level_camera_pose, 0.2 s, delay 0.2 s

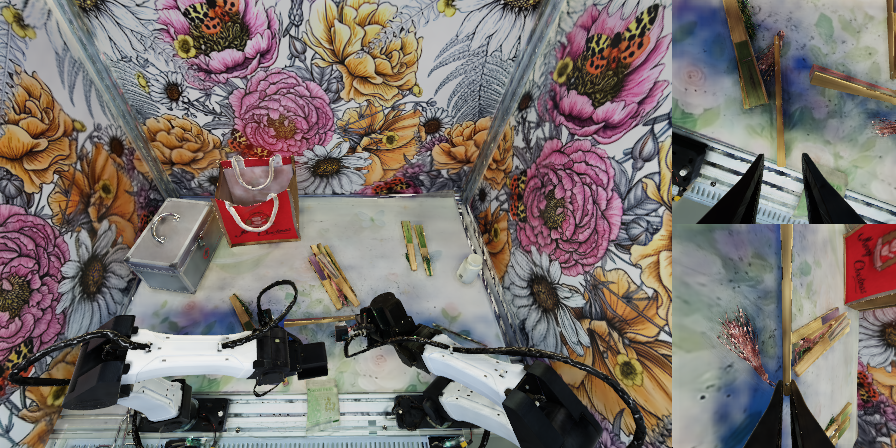R 63 816 352, -48 70 54, -6 -64 77, 7. L -140 784 237, -13 92 36, 94 -1 35, 39. Camera 878, 0 76 65, 100 0 0
R516704338452570554494436577007 L465696309487592536594499535039

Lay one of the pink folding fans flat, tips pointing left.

R516704338452570554494436577003 L464696309484591537593501536039
